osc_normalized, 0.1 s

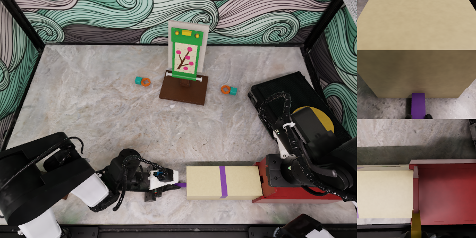R 150 -244 181, 22 0 -98, -1 -100 0, 7. L 152 -6 15, 1 -91 -42, -100 -1 0, 12. Camera 11 -5 708, 47 -1 -88, 0 -100 1

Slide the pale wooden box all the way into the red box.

[0.000, 0.000, 0.000, 0.000, 0.000, 0.000, 1.00, 0.003, -0.015, 0.000, 0.000, 0.000, 0.000, 0.84]
